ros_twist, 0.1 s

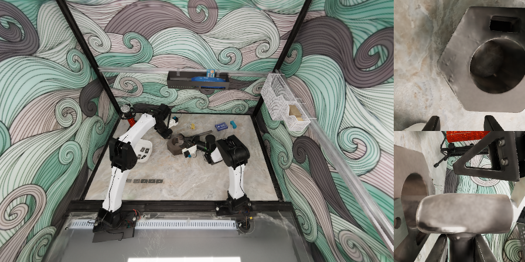R 397 -72 130, 55 83 -8, 11 2 99, 20. L 438 43 130, 14 -17 -97, -77 -64 0, 41. Camera -146 -61 882, 62 -10 -77, -12 -99 3

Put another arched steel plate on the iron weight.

right_twist: {linear: {x: -0.002, y: -0.003, z: 0.060}, angular: {x: -0.10, y: -0.04, z: 0.02}}
right_gripper: {position: 0.000}
left_twist: {linear: {x: 0.000, y: 0.000, z: 0.000}, angular: {x: 0.00, y: 0.00, z: 0.00}}
left_gripper: {position: 0.042}
